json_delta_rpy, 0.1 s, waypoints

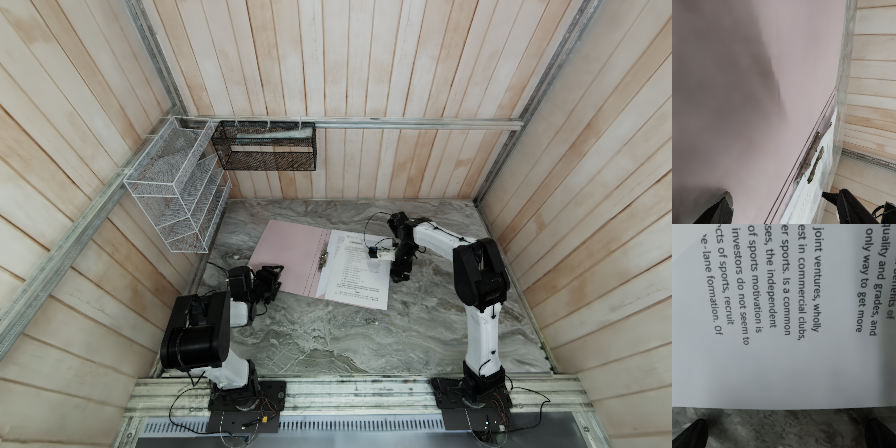R 386 -158 14, 3 5 -100, 97 -23 2, 92. L 346 259 41, 76 -42 -49, 43 -22 87, 63. Camera -126 72 876, 65 -1 -76, -1 -100 1

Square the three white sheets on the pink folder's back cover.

{"right": {"position": {"x": -7.7, "y": -3.1, "z": -5.8}, "rotation": {"roll": -1.3, "pitch": 2.2, "yaw": 0.5}, "grip": 1.00}, "left": {"position": {"x": -2.7, "y": 4.5, "z": -8.2}, "rotation": {"roll": 1.1, "pitch": 1.3, "yaw": 1.7}, "grip": 0.69}}
